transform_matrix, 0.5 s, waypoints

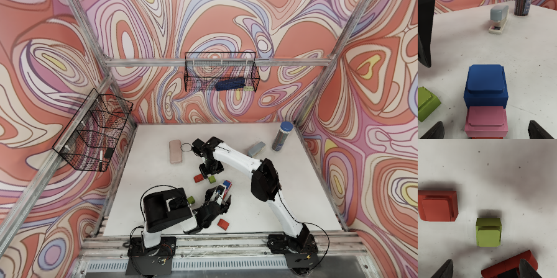R 308 42 70, 0 -1 -100, 41 -91 1, 63. L 221 -11 43, 80 -49 -33, -53 -85 -2, 79. Camera -116 59 876, 64 -1 -77, -2 -100 0
right matrix: 0.912 0.409 0.005 0.308 0.409 -0.912 -0.010 0.042 0.000 0.011 -1.000 0.070; gripper: 0.063
left matrix: 0.274 -0.527 0.805 0.221 -0.191 -0.850 -0.492 -0.011 0.943 -0.019 -0.333 0.043; gripper: 0.079

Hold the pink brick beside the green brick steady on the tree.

right matrix: 0.911 0.412 -0.002 0.311 0.412 -0.911 -0.005 0.042 -0.004 0.004 -1.000 0.063
left matrix: 0.272 -0.528 0.805 0.222 -0.188 -0.849 -0.494 -0.012 0.944 -0.017 -0.330 0.044; gripper: 0.080
